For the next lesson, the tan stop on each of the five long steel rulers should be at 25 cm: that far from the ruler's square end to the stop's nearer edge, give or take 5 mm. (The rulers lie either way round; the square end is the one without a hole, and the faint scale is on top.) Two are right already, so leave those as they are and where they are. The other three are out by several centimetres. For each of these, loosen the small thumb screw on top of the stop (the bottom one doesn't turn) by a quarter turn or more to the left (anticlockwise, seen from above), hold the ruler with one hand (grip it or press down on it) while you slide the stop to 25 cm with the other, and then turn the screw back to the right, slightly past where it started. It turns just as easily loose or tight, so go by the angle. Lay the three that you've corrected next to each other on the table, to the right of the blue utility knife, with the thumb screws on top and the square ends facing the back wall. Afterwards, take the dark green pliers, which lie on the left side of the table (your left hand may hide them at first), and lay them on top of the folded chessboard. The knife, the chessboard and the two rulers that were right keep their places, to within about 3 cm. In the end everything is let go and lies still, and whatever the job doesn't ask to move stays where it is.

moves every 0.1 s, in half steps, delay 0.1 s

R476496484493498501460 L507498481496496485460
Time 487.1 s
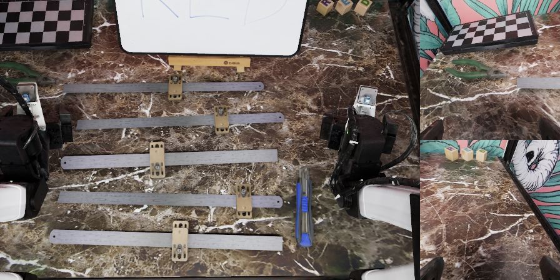C567 R583691346535544583593478472094 L410690347473542586596523518093

R453492466487496500460 L513496463493490470460
R433486452482494500460 L518494450491486461474
R432488442477496501481 L520500444488484458494
R448502442474502501490 L519520448483486462500
R452506441472504500500 L515530443478484461500
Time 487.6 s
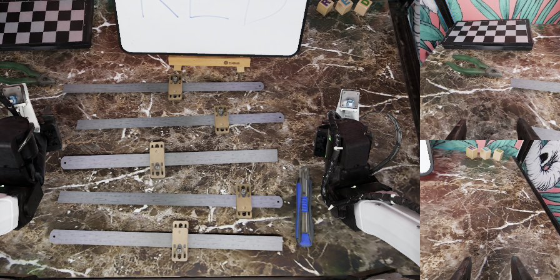C567 R571687340529549582595477480037 L412685342475546585597508524049

R449500443473504499500 L516530442478484461500
R453494448477504498500 L516524445480484464500
R451492445477504498500 L517518446482484463500
R452494441477504498500 L519520445479482463500
R456492445479504500500 L517518449482484466500
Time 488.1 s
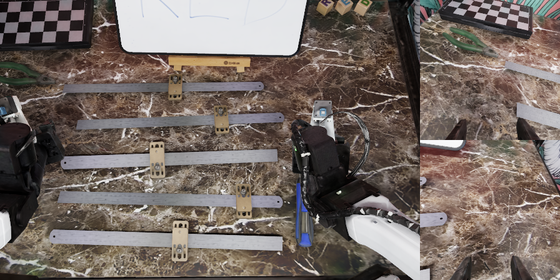C567 R557687331524561576596475489037 L414687333479557579594489532049

R455492444480504498500 L518512450482482466500
R454492442480504498500 L517508452483480465500
R456492445480502498500 L518502456484480466500
R456496445480502498500 L517500455484478466500
R457498442479502497500 L517502452483478465500
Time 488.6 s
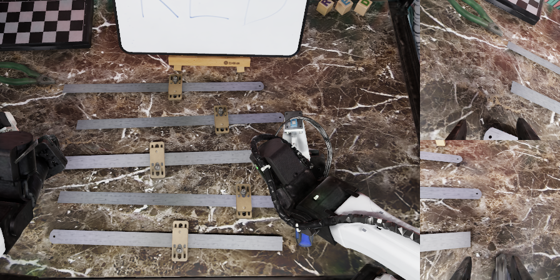C567 R544686321519570569597476498037 L417688325484568572587474543049

R456500445481502496500 L515502453484478469500
R454498445482502497500 L515502453484478469500
R452498443480500498500 L518502450481476469500
R455496447480500498500 L515500453483478470500
R451496445479498500500 L515500453483476470500
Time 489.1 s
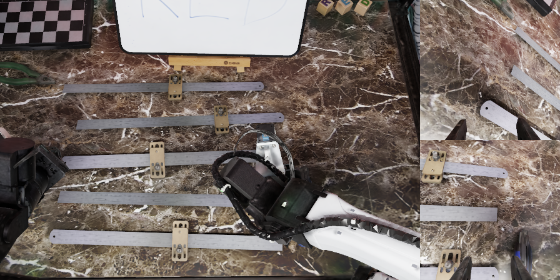C567 R531687312515577561597477505037 L420689317489576565574463556049

R447498443479498500500 L514502449481474469500
R451500445480496498500 L514502452481476471500
R449502443479496500500 L516500450481474471500
R448504442479496500500 L516502447480474473500
R451502445480496498500 L516502450481474474500
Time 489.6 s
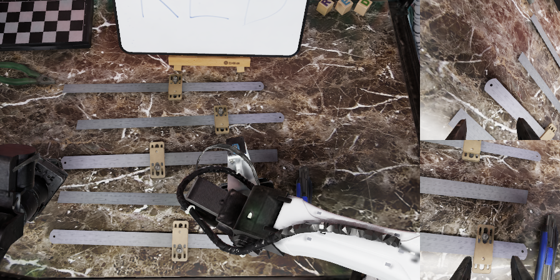C567 R518687303510584553597480513037 L423689310495582557559457568049

R447506443480494498500 L513506447481472474500
R447508443479494500500 L514508446480470473500
R450508448482494500500 L513508450479472476500
R449512446482494500500 L513512447478472477500
R447516443482494500500 L513514444478472477500
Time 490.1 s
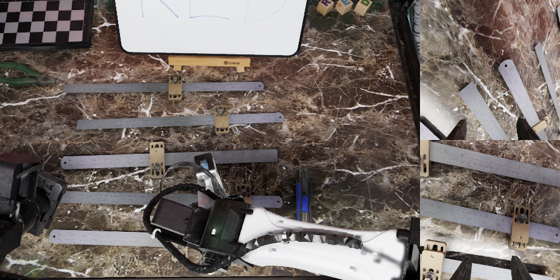C567 R505689293504590544597485521036 L426690302500588548541456580049

R449516446482494500500 L513512447479472478500
R449518449482492500500 L512518446479472478500
R454518452484494500500 L510524447476472481500
R455516457486494502500 L509528448477474482500
R462514461487494500500 L507530450477478485500
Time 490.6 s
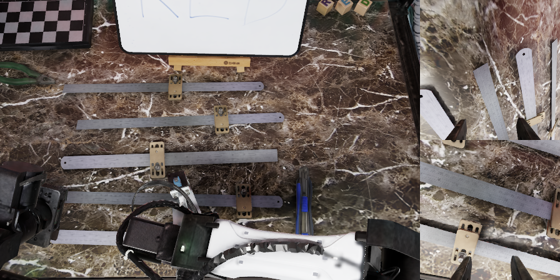C567 R494693284500594535595490528036 L429691296506590542522457588049

R467508470490496501500 L504530449477480488500
R471506475493496501500 L504526455479482491500
R475504477494498500500 L504524458481484493500
R480504480494498500500 L500522460484486493500
R483504483 L497520463485486494500
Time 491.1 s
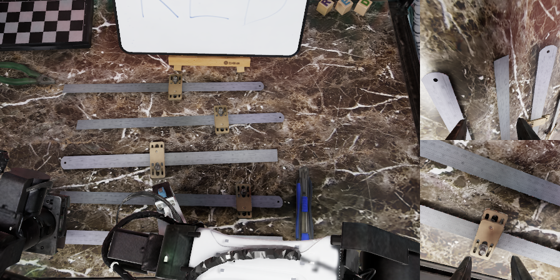C567 R488696279497595530594493532036 L431695292510592537510462592049

R484502484496498498500 L497518463485488494500
R486502483496498498500 L499518464483490496500
R486502483 L499520464483490496500
R491500486 L498518467485492497500
R494500490 L495514470487494500500
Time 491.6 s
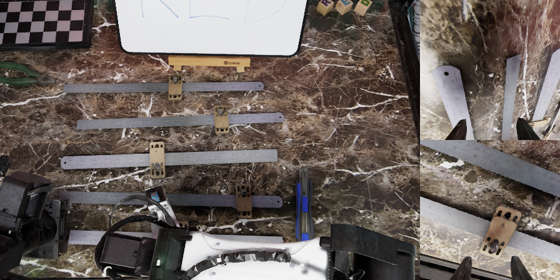C567 R485697277496596527594495533036 L432696290512593534503465594049

R496498493 L496512474488498502500
R498498494 L495510475488498502500
R498498494 L493510477490498503500
R500498494 L493510477490498503500
R502498496 L493510480491498502500
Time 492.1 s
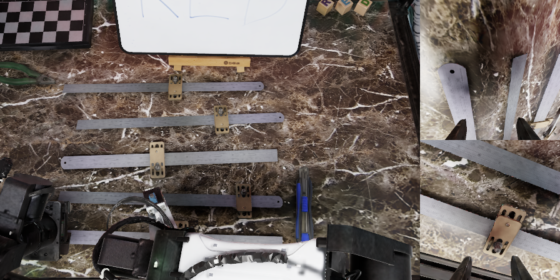C567 R484697277495596527594496533036 L432697288513594533501467594049

R506498498 L493508485494498502500
R507500499 L495504491
R507502499
R506502500
hold
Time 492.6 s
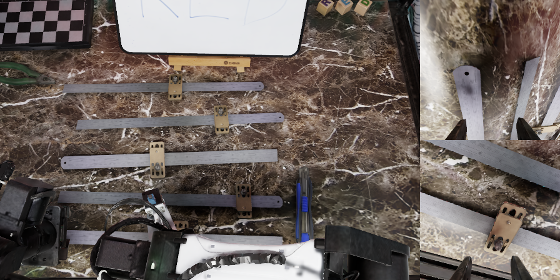C567 R484697276496596527594494533036 L432698286512595529501471596049

L498498504
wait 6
R503514500499498498500 L500510503498500501500
R506526500499498496500 L498522501496500501500
R510538499499498493500 L498534494490500503500
R512542498498500491500 L497538490488500505500
R510534499498500491500 L498528491490502503500
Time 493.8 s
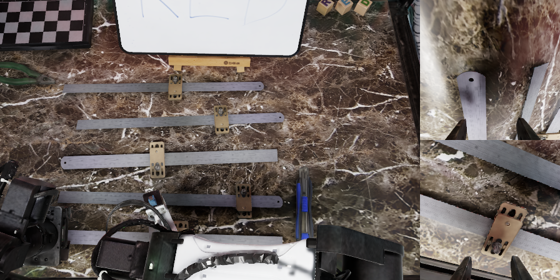C567 R485700276499596526594492533036 L431701285510596525500475597049

R507526499498500494500 L498524494493502504500
R506520500499498496500 L499520496494502502500
R506518500 L498520494494502502500
R506518500499500496500 L498518491493502504500
R507520499498500494500 L498518491493502504500
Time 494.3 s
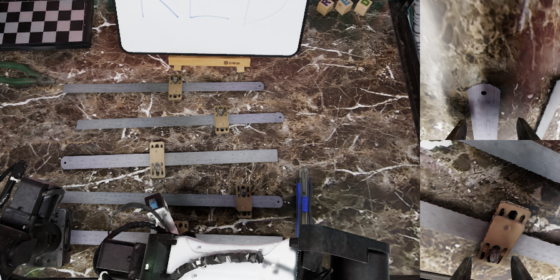C567 R486704276503597526594488533036 L430706284508598519501481598049

R506518500 L498514494494502502500
R503510500 L498514494494502502500
L498514494
L498512494
L498512494
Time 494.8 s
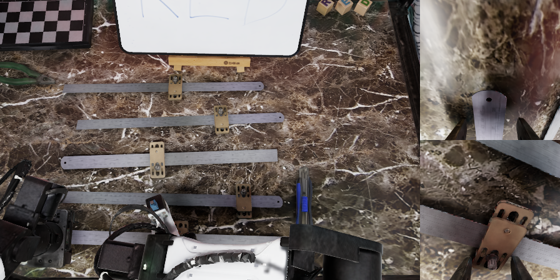C567 R487706276506597525593486533036 L430707283507598516501484599049

L499512493
L499512493
L498512494
L498512494
L498512491
L498512491
L498512491
L498512491
L498512491
L498512491
L498512491
L498512491
L498512491
R501500502500500500464 L498510491496502501460
R501500502500500500464 L498506494498502501460
R501500502500500500484 L500502500500502500471
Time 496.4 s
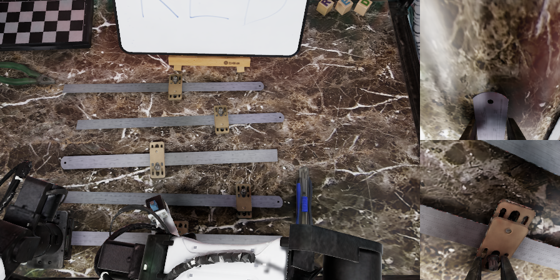C567 R487707275506597525593486534012 L430708282507599515501485599029

R500500500500500500493 L500502500500502500474
R500500500499458490493 L501502502500502500474
R500500500498416479493 L500502500500502500474
R500500500497382469493
R500500500496364464493
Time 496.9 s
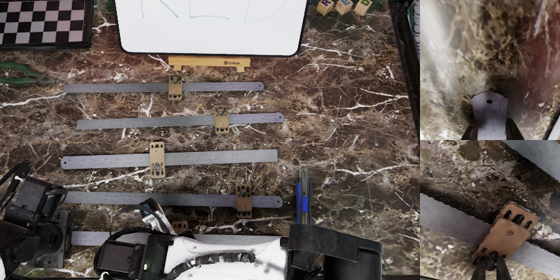C567 R487707276506597525583481553008 L430708282507599515502484599027

R500500500495356463493
R500500500495352460493
R500500500495348460493
R499498498493348461493
R500500500492348460493
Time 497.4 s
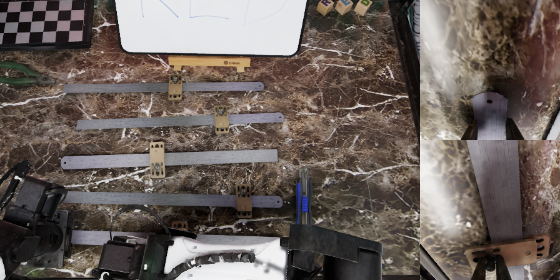C567 R487707276506596527510473596008 L430708283507598516502484599027

R499500498492348460493
R486496496494388471493
R475494498496430483493
R456494498497464490493
R443494498496482495493
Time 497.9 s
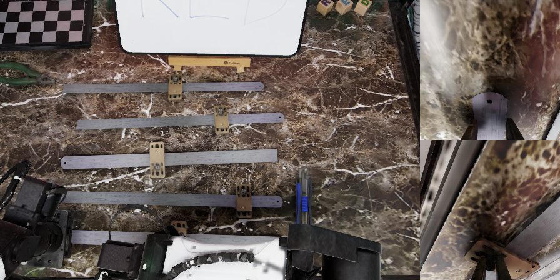C567 R485707277505596528441480579008 L430708283507598516502484599027

R455494499497490497493 L500500497
R462494495497494500493 L502502496
R466494494 L500502494
R464494494 L500502494
R465496493 L500502494
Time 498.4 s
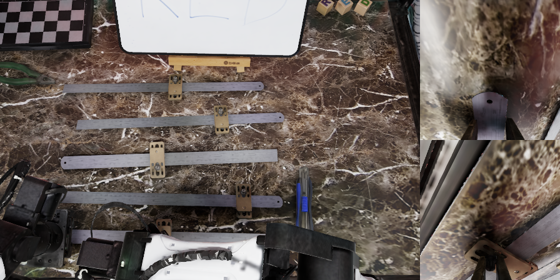C567 R478707277505596528437481575008 L430708283507598516501484599027

R474496494 L500502494
R474496494 L500502494
R474496494 L500502494
R471498493 L500502494
R471498493 L500502494
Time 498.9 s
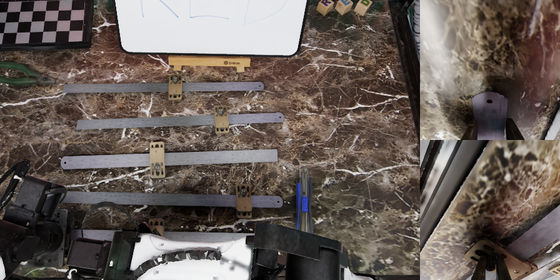C567 R475707277505596528437481575008 L430708283507598516501483599027

R475498492 L500502494
R481498493 L500502494
R484498493 L499502493
R486498493 L499502493
R486498493 L499502493
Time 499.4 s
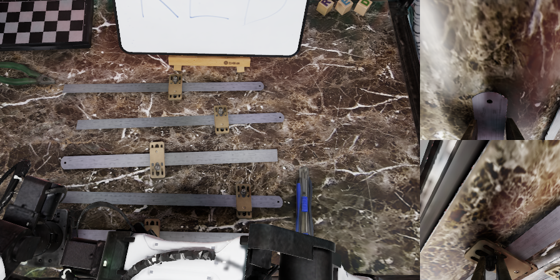C567 R473707278505596528437482575008 L430708283507598516501483599027

R489498493 L500502494
R492498494 L500502494
R494498492 L499502493
R495500494 L499502493
R495500494 L498502494
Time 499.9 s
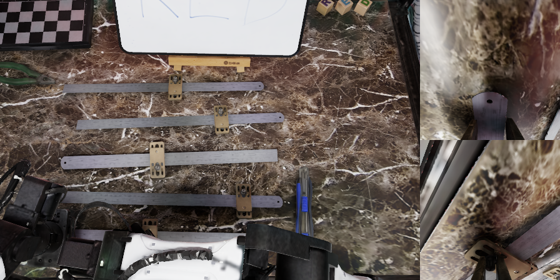C567 R472707277505596528436482575008 L430708283507598516501483599027

R496500495 L498502494
R496498495 L499502493
R496500495 L500502494
R496500495 L500502494
R497498497 L499502493
R497500497 L499502493
R497500497 L499502493
R497500497 L498502494
R497498497 L499502496
L500502494
L500502494
R502500499 L499502493
R504500499 L498502494
R507500499 L499502496
R512500498 L500502494
R512500498 L500502494
R512500498 L500502494
R514500498 L499502496
R514500498 L499502496
R514500498 L499502496
R510500499 L500502494
R510500499 L499502493
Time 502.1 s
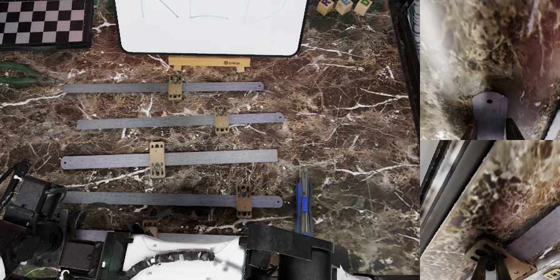C567 R471707277504596527437481575008 L430708283507598516503483599028

R508500501 L498502494
R508500501 L498502494
R507500502 L498502494
R507500502 L499502493
R507500502 L499502493
R507500502 L498502494
R507500502 L498502494
R507500502 L498502494
R507500502 L500502494
R507500502 L499502496
R506500500 L499500496
R506500500 L498502494
R507500502 L498502494
R508500501 L498502494
R510500502 L498502494
R510500502 L499502496
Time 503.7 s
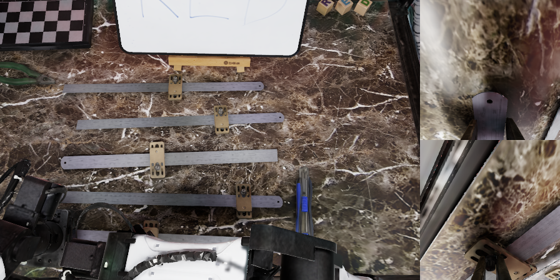C567 R472707277503596527437481575008 L430708283508598516503483599028

R507500502 L499502496
R505500503 L499502496
R503500503 L498502494
R503500503 L498502494
R503500503 L498502494
R503500503 L499502496
R503500503 L499502496
L499500496
L499500496
L499502496
L499502496
L499500496
L499502496
L497500497498496501514
L497500497500496500506
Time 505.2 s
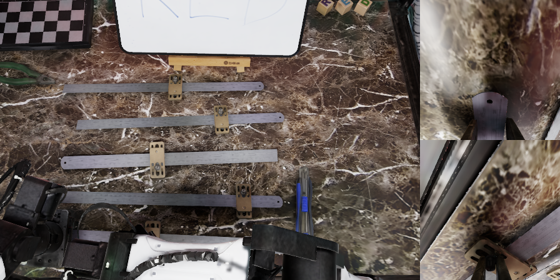C567 R473707276504596526437482575008 L430708283508598516503483599028

R501500502502542509493 L497500497
R497500503502584521493 L498500488
R494500502506618532493 L498500491
R494500502505636537493 L499500493
R494500502505646540493 L499500493
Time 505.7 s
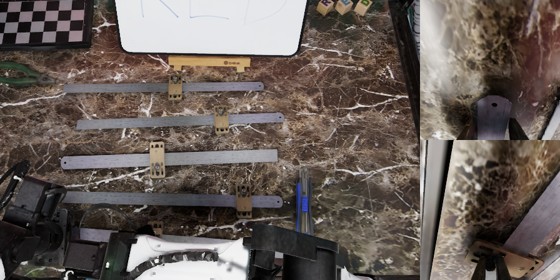C567 R474707276505596526468477592008 L430707284508598518500482598034

R494500502506650542493 L499500493
R493500504506652542493 L499500493
R494500505508652540493 L499500493
R494500505508654540493 L499500493
R492498506509654542493 L499500496
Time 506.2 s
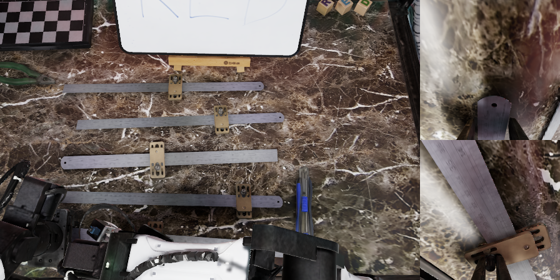C567 R474707276506597524554476581008 L430708283508598517500483598033

R492498506509656542493
R494498508509656542493
R494498508507614530493
R495498510508572519493
R495498510506538510493
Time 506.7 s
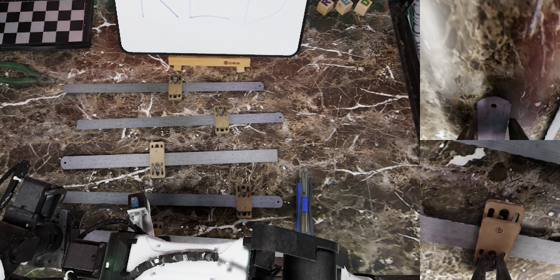C567 R474707275506597523599491513008 L430708283508598517501483599033

R495498510507520505493
R496498511505512503493
R496498511507508502493
R495498510506504500493
R496498508
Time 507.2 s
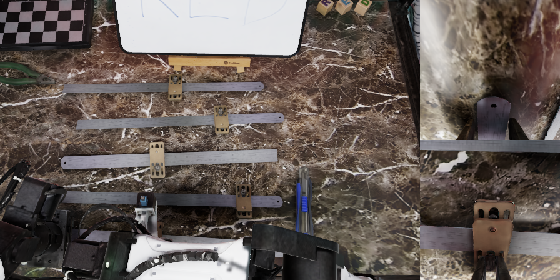C567 R474707275505597523600494501008 L430708283508598517501483599033

R495500510
R494502508
R495504507
R494504505
R494506502
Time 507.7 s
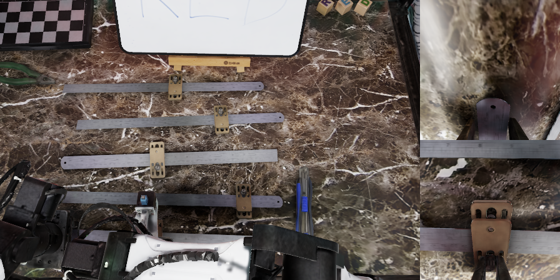C567 R474706276506597524600493500008 L430708283507598516502484599033

R494506502
R496506501
R496504501
R497504500
hold
hold
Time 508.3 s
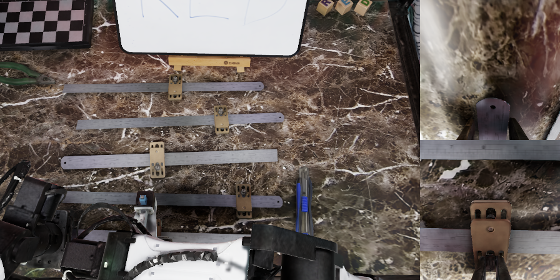C567 R474706276506597525600494500008 L430708283507598516502484599033

hold
hold
L501500502500500500467
L501500502500500500467
L501500502500500500474
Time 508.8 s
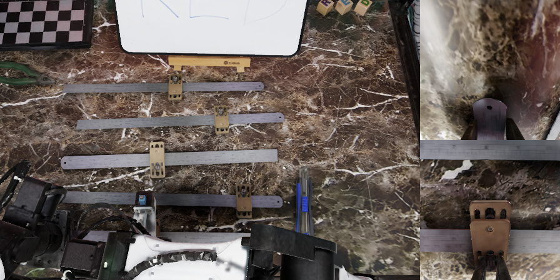C567 R473706276505597525600495500008 L430708283507598516502484599028

L501500502500500500474
L501500502500500500474
R503500500498458488493
R503500500496416477493
R502500499495382470493
R502500499496366464493
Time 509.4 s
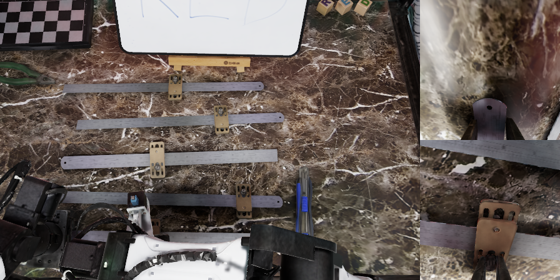C567 R473707276506597525597489521008 L430708283507599515502484599028

R502500499495356463493
R502500499493352461493
R500500497493350461493
R499498496492348460493
R499498496492348460493
